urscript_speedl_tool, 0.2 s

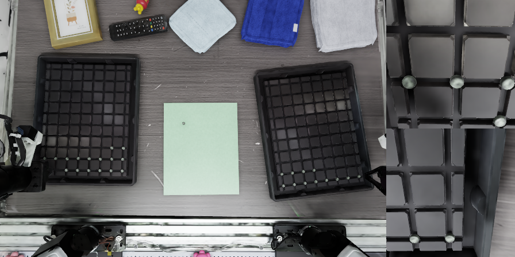R 477 534 -83, 0 100 -1, 99 0 10, 29. L -379 557 -74, -1 100 1, 100 1 -1, 7. Camera 609, 1 100 7, 100 -1 0

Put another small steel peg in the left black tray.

speedl(in_tool([0.000, 0.000, 0.000, 0.00, 0.00, 0.00]), a=5) # right
rq_move(173) # right
speedl(in_tool([-0.003, 0.001, 0.021, 0.00, 0.00, 0.00]), a=5) # left
rq_move(255) # left
